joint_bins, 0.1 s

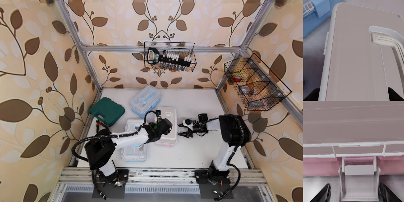R joints 1 109 42 -4 -69 -68, 294 -143 33, 9 93 -34, 99 -11 -4, 62. L joints -58 92 58 -16 -29 -47, 288 1 122, 71 -21 -67, -10 -97 20, 81. Camera -130 60 882, 64 1 -77, 1 -100 0

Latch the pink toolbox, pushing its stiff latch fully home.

128 128 127 130 128 130 170 128 128 128 128 128 128 174
